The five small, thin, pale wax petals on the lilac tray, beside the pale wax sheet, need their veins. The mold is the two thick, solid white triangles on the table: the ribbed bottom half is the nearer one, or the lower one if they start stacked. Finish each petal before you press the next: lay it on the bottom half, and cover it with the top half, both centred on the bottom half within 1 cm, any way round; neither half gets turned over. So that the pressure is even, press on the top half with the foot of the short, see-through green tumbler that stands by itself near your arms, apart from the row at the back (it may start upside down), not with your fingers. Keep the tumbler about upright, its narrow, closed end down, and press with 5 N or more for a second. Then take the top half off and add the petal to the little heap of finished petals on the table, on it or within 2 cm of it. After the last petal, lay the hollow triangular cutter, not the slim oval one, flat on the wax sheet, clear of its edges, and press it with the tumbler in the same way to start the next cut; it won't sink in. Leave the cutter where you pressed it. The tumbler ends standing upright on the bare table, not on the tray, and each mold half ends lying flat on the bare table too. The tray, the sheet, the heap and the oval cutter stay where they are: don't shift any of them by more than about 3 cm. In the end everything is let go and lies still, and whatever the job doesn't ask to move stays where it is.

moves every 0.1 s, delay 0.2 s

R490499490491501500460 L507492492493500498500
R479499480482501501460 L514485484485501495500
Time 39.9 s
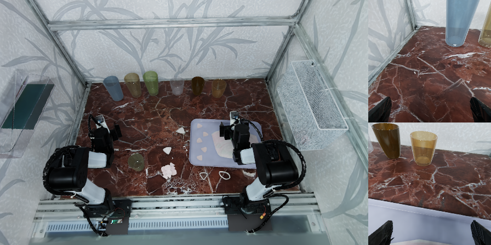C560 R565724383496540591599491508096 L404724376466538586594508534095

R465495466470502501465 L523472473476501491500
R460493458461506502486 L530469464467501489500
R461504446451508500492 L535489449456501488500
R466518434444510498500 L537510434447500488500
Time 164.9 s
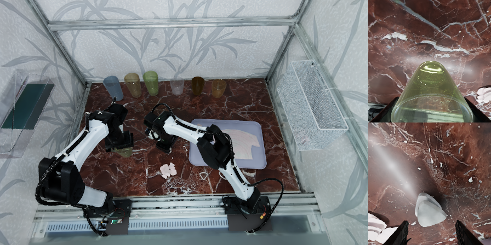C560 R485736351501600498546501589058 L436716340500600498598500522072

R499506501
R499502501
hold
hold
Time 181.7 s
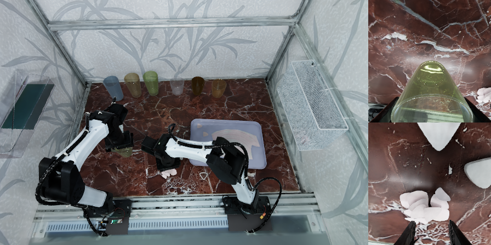C560 R490733328499600499598501520041 L436716340500600498598500522072

R535500527499501498500
R536504524498500497500
R534506521498499497500
R535506524498500498500
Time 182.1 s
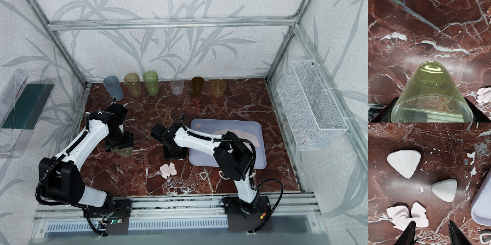C560 R499731338499600499599501514041 L436716340500600498598500522072

R535506525498500499500
R532505523
R532505525499499500500
R531505525499499500500
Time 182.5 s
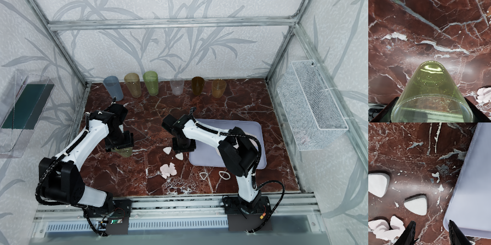C560 R508731347500600499599500510042 L436716340500600498598500522072

R529505523499499500500
R530504525499500500500
R530504527499500500500
R527504526
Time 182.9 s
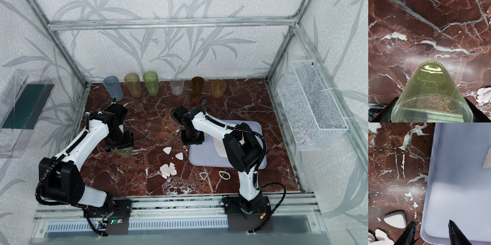C560 R517731355500600499600500507041 L436716340500600498598500522072

R528505528498499500500
R529508527497499499500
R528512524496499498500
R525519519495499498500
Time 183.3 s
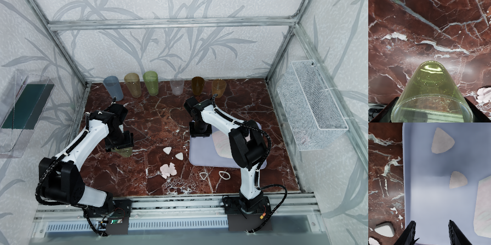C560 R527729367498600502600502503042 L436716340500600498598500522072

R520523513495498498500
R513521507495498499500
R507523503496498499500
R502524502497498500500
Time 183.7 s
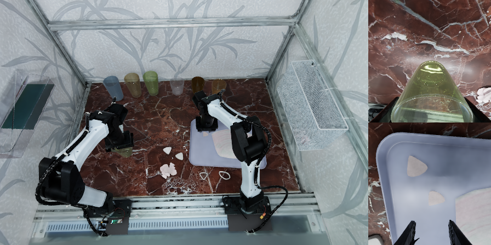C560 R533732372499600500600501502042 L436716340500600498598500522072

R501526501498498500500
R502528499497498500500
R503529497496498499500
R503528497496498499500
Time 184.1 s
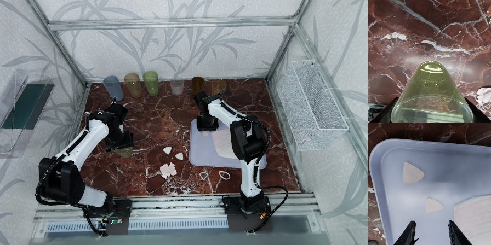C560 R533734373499600501600501502042 L436716340500600498598500522072

R503528496496498499500
R503527495496499499500
R503525495496499499500
R503523496495499499500
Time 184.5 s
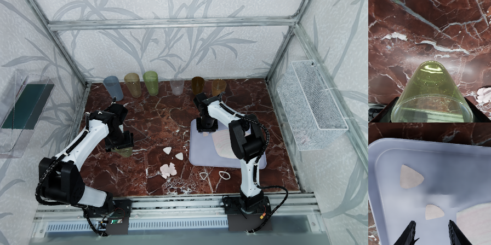C560 R533737373498600502600502503042 L436716340500600498598500522072

R503520495495499499500
R503519495495499499500
R503517496496499499500
R503516496496499499500
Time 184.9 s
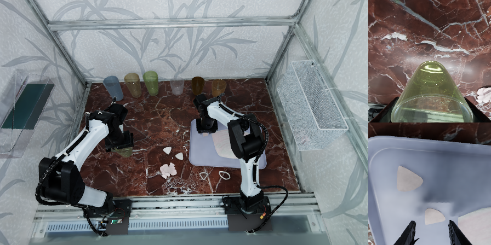C560 R533739373499600501600501503042 L436716340500600498598500522072

R503515496496499499500
R503510496
R502504497
R502504497
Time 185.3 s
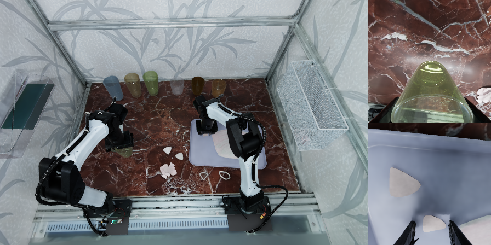C560 R533742373500600499600500504042 L436716340500600498598500522072

R501504497
R501504497
R501503497
R501503497
R501503497
R501503497
R501503497
R501503497
R501503497499500500476
R501503497499500500476
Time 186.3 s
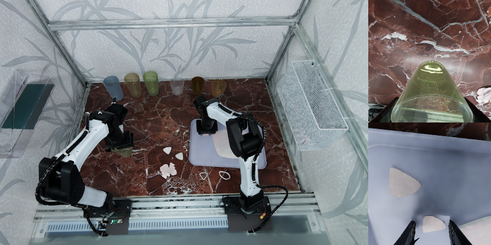C560 R533742373499600499600501504042 L436716340500600498598500522072

R501503497499500500486
R501503497499500500492
R501503497499500500492
R501503497499500500492
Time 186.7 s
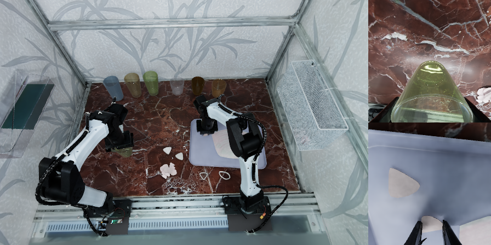C560 R533742373499600499600501504026 L436716340500600498598500522072

R501503496
R501503496
R501503496
R501503497
R501491497
R501478497
R495471494499497500490
R488464493499495500490
R468466491502487501490
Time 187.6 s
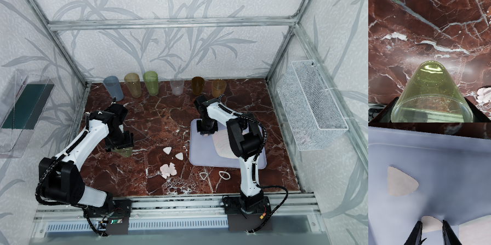C560 R534741371500600496600500504026 L436716340500600498598500522072

R452470486503481502490
R442476479503476502490
R440478478503475502490
R443481481503476502490
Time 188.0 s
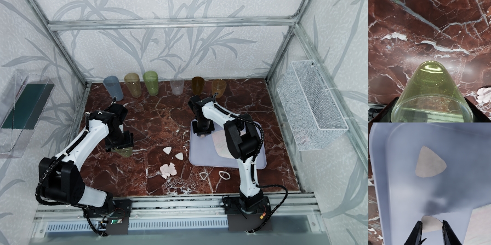C560 R521737365501600495597500523026 L436716340500600498598500522072

R444484482502477502490
R445488481501476501490
R445489479501476501490
R445488478501475501490
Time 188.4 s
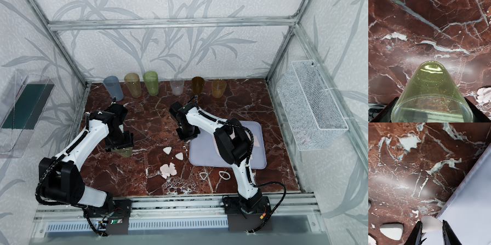C560 R503736359501600497588501547026 L436716340500600498598500522072

R445487477501475501490
R455490482501480501490
R466493486500484501490
R483497491500491500490
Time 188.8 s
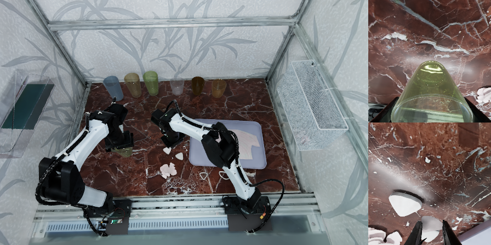C560 R488736352501600497576501565026 L436716340500600498598500522072

R492499497500496500490
R495497499
R495496500
R495497500
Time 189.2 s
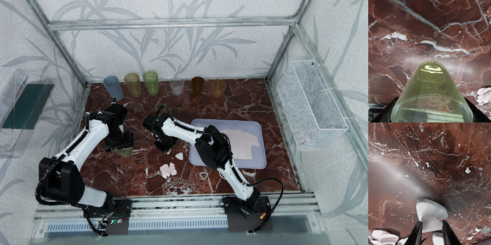C560 R485739350503600496571501571026 L436716340500600498598500522072

R495497500
R495498500
R495498500
R495497500
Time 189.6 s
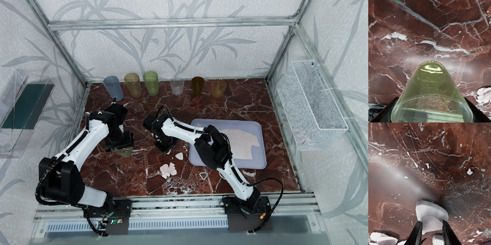C560 R485740350503600496571501571026 L436716340500600498598500522072

R495495500
R495494500
R495494500
R495494500
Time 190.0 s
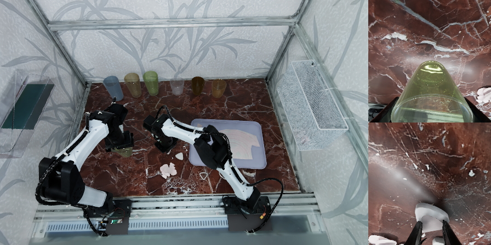C560 R484740350502600496571501571026 L436716340500600498598500522072

R495494500
R496494500
R496494501
R497494502
R497495501
R498496500
R500497500
R500497500
R500497500
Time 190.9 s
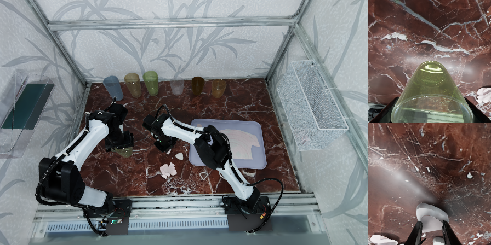C560 R484739350502600497571501571026 L436716340500600498598500522072

R500498499
R500498499
R500498499
R500498499
R500498499
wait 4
R500498501501500501514
R500498501501500501513
R500499500501500501509
hold
hold
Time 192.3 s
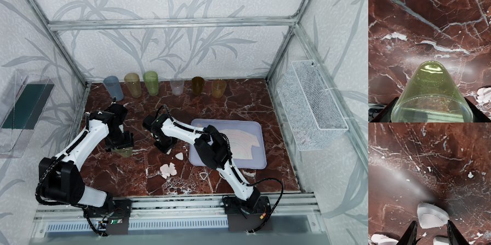C560 R484739350501600497571501571038 L436716340500600498598500522072

hold
R500494501
R500486501
R504482499500498500521
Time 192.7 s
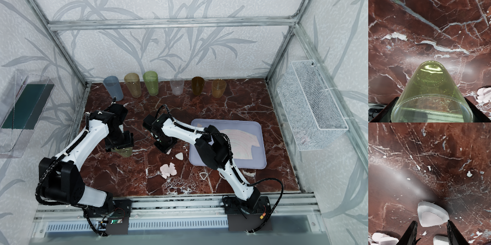C560 R484739350501600497571501571038 L436716340500600498598500522072

R507479497500496500521
R518478492500490500512
R529481487500484499500
R537490484499480498500
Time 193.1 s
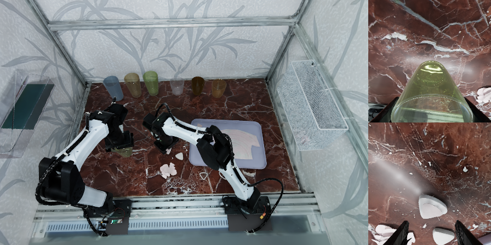C560 R486733348500600498567501574058 L436716340500600498598500522072

R535497486499478499500
R527509493500482500500
R519518497500486500500
R509517502501490501500
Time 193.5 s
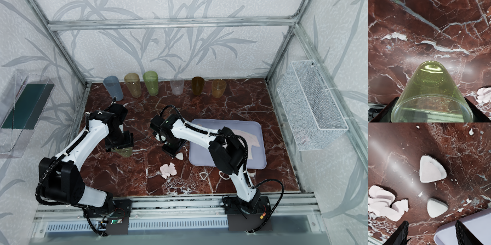C560 R497731342502600497553502585058 L436716340500600498598500522072

R502518504501494501500
R499516506501497502500
R499516506
R501517505
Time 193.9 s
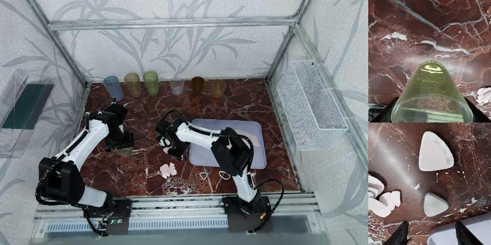C560 R498735341501600497547502588058 L436716340500600498598500522072

R502517505
R502517504
R502516504
R503517503
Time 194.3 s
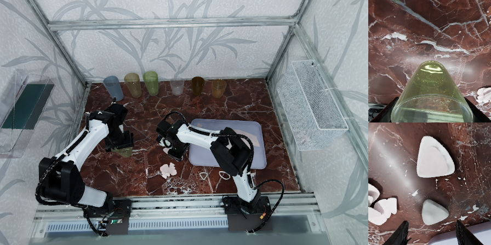C560 R498738342499600499547501588058 L436716340500600498598500522072

R504519502
R505519501498500497500
R505517501498500496500
R505515502498500496500
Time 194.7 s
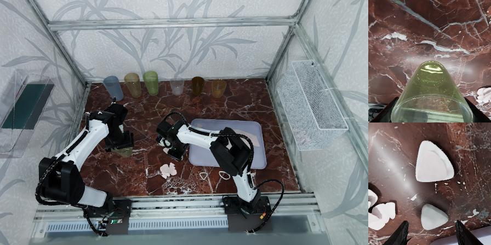C560 R498739342498600500547501588058 L436716340500600498598500522072

R505515501498500496500
R505515501498500497500
R505515501497500497500
R505514500498500497500
R504509500498500498500
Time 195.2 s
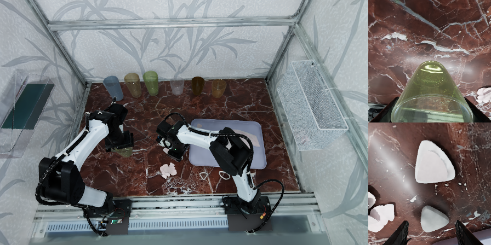C560 R498740343499600499547501588058 L436716340500600498598500522072

R501503500
hold
hold
hold
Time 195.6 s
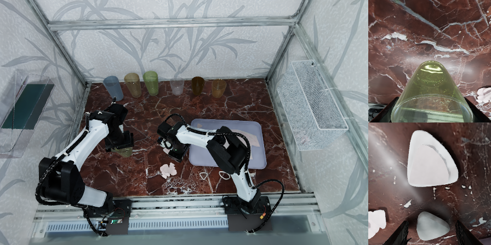C560 R499743343501600498547502588058 L436716340500600498598500522072

R500500500500500500465
R500500500500500500465
R500500500500500500481
R500500500500500500488
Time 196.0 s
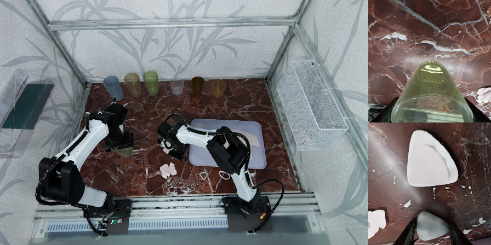C560 R499743343501600498547501588037 L436716340500600498598500522072

R500500500500500500488
R500500500500500500488
R500487500
R500475500
R494468503
R486464508
R475472514
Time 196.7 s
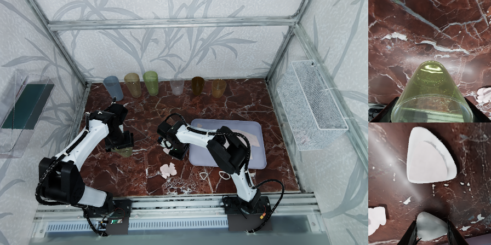C560 R499740343502600497547501588037 L436716340500600498598500522072

R472485514
R474498511498500497490
R485502503497500496490
R487502501497500497490
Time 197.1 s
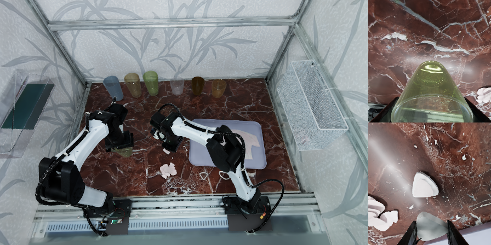C560 R489733351499600500547501588037 L436716340500600498598500522072

R487500501
R486500503
R491504499
R496506495
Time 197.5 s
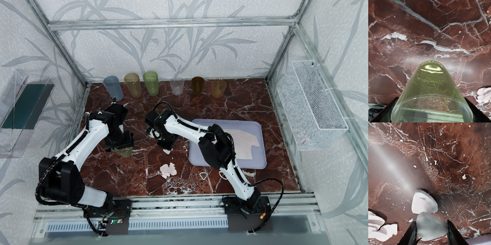C560 R484735353500600499546501589037 L436716340500600498598500522072

R498506494
R498507495
R498508495
R498510495
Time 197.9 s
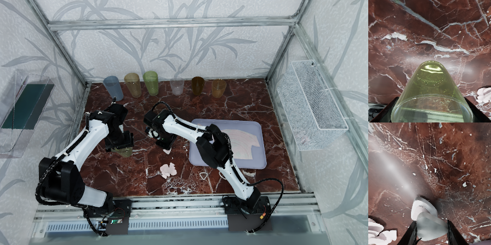C560 R484736353501600498546501589037 L436716340500600498598500522072

R498511495
R498509495
R497507496
R496504496
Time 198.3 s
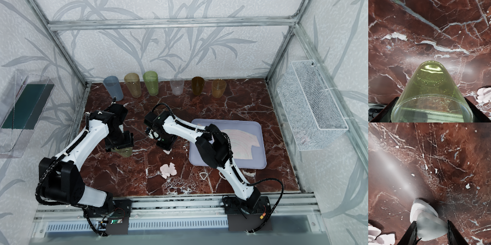C560 R484739353502600498546501589037 L436716340500600498598500522072

R497503496
R497502496
R497502496
R498502496
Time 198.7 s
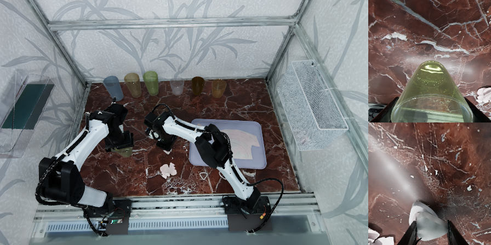C560 R484739353501600498546501589037 L436716340500600498598500522072

R499502497
R500501498
hold
hold
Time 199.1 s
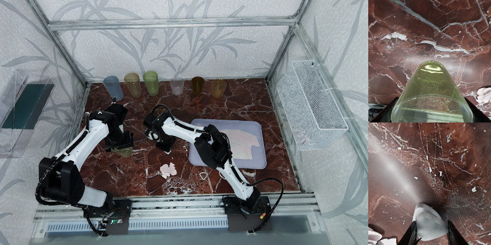C560 R484740352502600498547501588037 L436716340500600498598500522072

hold
R500502500500500500523
R500504500500500500523
R500503500500500500517
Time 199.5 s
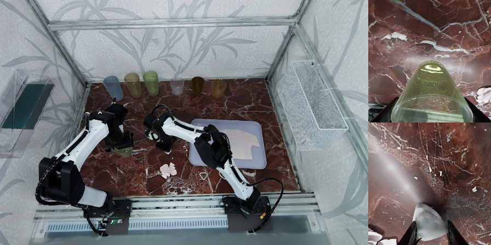C560 R484740352502600498547501588049 L436716340500600498598500522072

R499502500
hold
hold
R500492500
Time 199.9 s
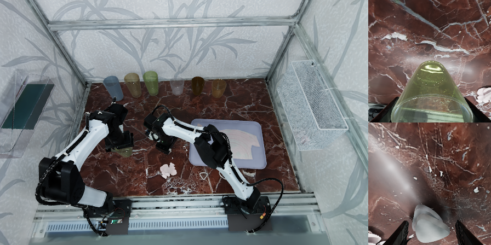C560 R484741352501600498547501588058 L436716340500600498598500522072

R500483500
R500475500
R499467501
R505468500
R514471498
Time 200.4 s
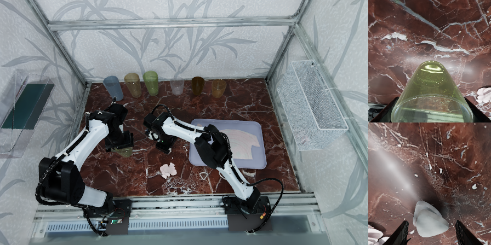C560 R483737352502600498547501588058 L436716340500600498598500522072

R534471495
R549465494
R557466498503499503500
R556472503505499505500
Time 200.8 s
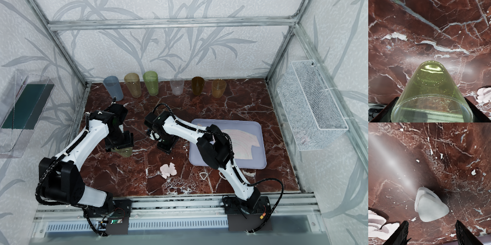C560 R495733348506600494548502588058 L436716340500600498598500522072

R553482503505498505500 L507500501
R552489502504496504500 L514500502
R552491503504496504500 L532500505
R552490503505495505500 L549499509
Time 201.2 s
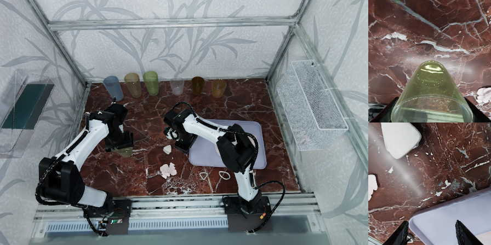C560 R512731347505600494550503586058 L437716340500600498597500522072

R553489503505495505500 L559498512
R552489502505495504500 L560498513501496500490
R541491503505495504500 L559498512501494500490
R530494502505494503500 L559499511501494500490
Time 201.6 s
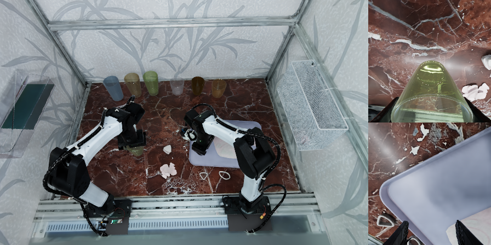C560 R531730346504600494551503586058 L454716343500600497598501518072

R514494503504494503500 L558499509500494500490
R505493504504495502500 L557499508500494500490
R501492505504496502500 L545500505499495501490
R501491504503497502500 L532502502499495501490
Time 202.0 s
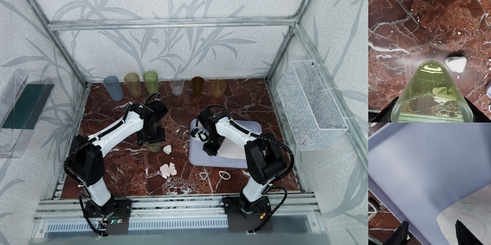C560 R539731346503600495549503587058 L474716348501600499598499519072

R501491504503497502500 L514512498498496502490
R501491503503498501500 L504521497498497502490
R501492503503499501500 L500523498498497502490
R500494502 L500524498
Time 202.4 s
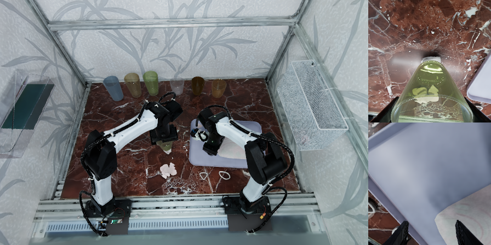C560 R539730347502600496547503588058 L483718349501600499598499521072

R501497501 L501521500
L501519500
L501514500
L501510500
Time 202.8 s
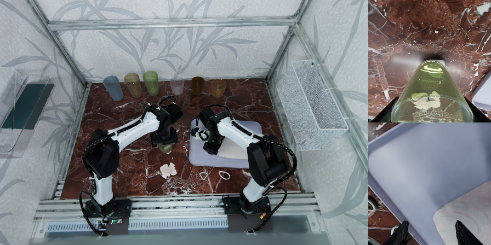C560 R538729347501600498547501588058 L483724348500600498598501522072

L501510499
L500510499
L500510499
L500510499
L500509499
L500509499
L500509499
L500509499
L500509499
L500509499
L500509499
L497520496497500503490
L494531492494500506490
L494530493494500506490
L495529493494500506490
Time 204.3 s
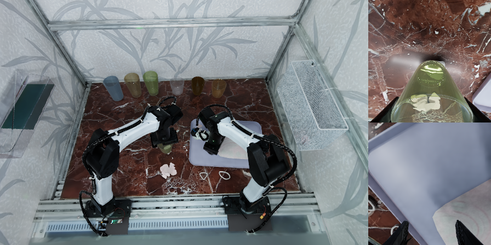C560 R539729347501600498547501588058 L482724348500600498597500523072

L494529493494500506490
L495529493494500506490
L494529493494500506490
L494529493494500506490
L494529493494500506490
L495529493494500506490
L495529493494500506490
L494529493494500506490
L494529493494500506490
L494529493494500506490
L497517495496500504490
L499505498498500502490
L500498499499500501490
L500491500
L501485500
L501478500
L493476498
L485477495
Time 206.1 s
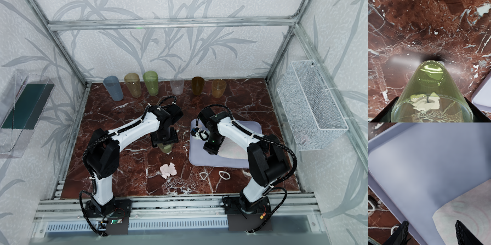C560 R539729347501600498547501588058 L483722349500600498597500523072

R493500501 L464479490
R486500501 L447475489
R468501503 L436477486
R453504503 L436480487502502499490
